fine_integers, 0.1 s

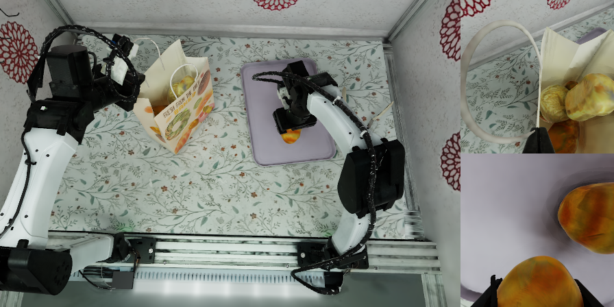R 374 -182 71, 3 1 -100, 30 -96 0, 59. L 401 221 275, 69 -41 -60, -52 -85 -2, 2. Camera 35 1 874, 29 0 -96, 2 -100 1
37389,-18242,7068,-30985,-4693,-484,5911,40138,22145,27457,25222,-7273,12658,163

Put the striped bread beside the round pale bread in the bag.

36428,-13244,12720,-30670,-4538,-2887,5358,40141,22151,27451,25222,-7263,12654,0
